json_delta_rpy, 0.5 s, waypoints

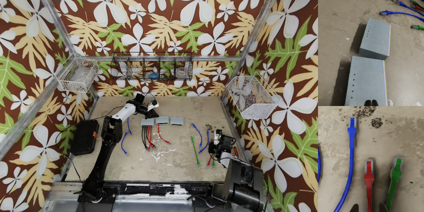R 299 -381 34, 62 -8 -78, -14 -99 0, 25. L 508 0 66, -5 -87 -49, -96 -9 26, 0. Camera -97 -48 886, 65 4 -76, 4 -100 -2

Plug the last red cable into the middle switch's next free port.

{"right": {"position": {"x": 15.5, "y": -2.9, "z": -20.1}, "rotation": {"roll": -0.7, "pitch": -1.4, "yaw": 0.4}, "grip": 0.26}, "left": {"position": {"x": 0.3, "y": -0.1, "z": 0.5}, "rotation": {"roll": 0.0, "pitch": -0.1, "yaw": 0.0}}}
